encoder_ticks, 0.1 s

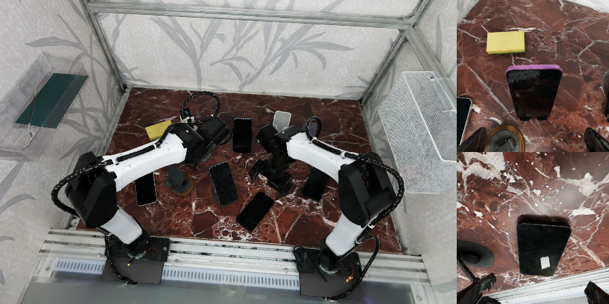R joints 36 99 70 -65 -16 68, 209 -100 89, -21 18 -96, -55 -83 -3, 90. L joints -43 87 68 -49 -42 -60, 318 163 182, 64 31 -70, 43 -90 -1, 90. Camera -179 12 898, 55 3 -84, 7 -100 1
2455,3173,2842,1314,1870,2826,90,1563,3036,2820,1491,1573,1368,90

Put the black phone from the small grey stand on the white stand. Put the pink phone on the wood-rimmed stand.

2451,3177,2849,1273,1855,2827,91,1563,3036,2820,1491,1573,1368,91
